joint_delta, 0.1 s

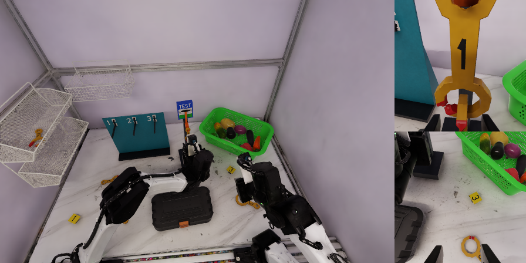R joints 19 32 46 -53 7 0, 201 -245 225, 75 16 -64, 27 -96 8, 37. L joints -57 131 90 27 -71 -13, 431 -63 165, 96 25 -9, 25 -97 0, 37. Camera -126 -65 822, 69 -5 -72, -8 -100 -1

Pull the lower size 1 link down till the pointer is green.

R500500500500500500501 L500500500500500500463
